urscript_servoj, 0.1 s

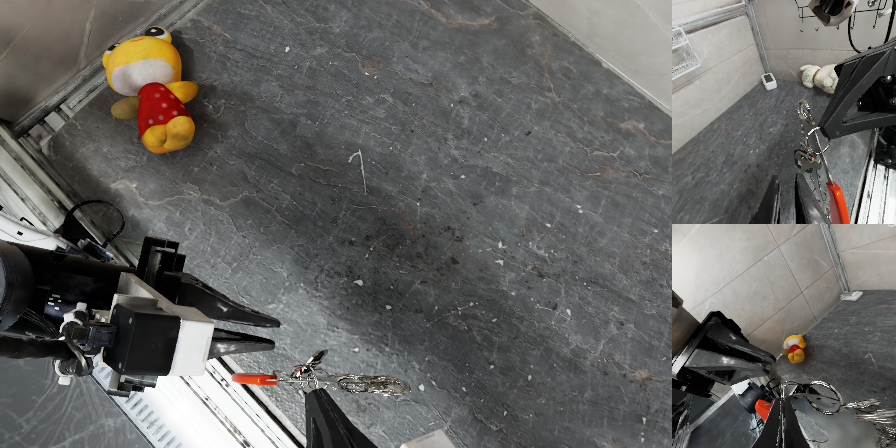R joints 71 45 48 -11 5 32, 118 -14 349, 41 90 -14, 75 -42 -52, 1. L joints -77 43 57 -32 -22 5, 124 58 350, 56 -78 -30, -83 -53 -18, 13. Camera 145 -2 750, 19 18 -97, 70 -71 0
servoj([1.2377, 0.7815, 0.8293, -0.1901, 0.0955, 0.5596]) # right
rq_move(252) # right
servoj([-1.3484, 0.7429, 0.9941, -0.5595, -0.3849, 0.0858]) # left
rq_move(219) # left

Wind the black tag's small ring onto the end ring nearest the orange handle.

servoj([1.2789, 0.7920, 0.8537, -0.2085, 0.1802, 0.3751]) # right
rq_move(255) # right
servoj([-1.2095, 0.7466, 1.0632, -0.6027, -0.1296, 0.0888]) # left
rq_move(217) # left
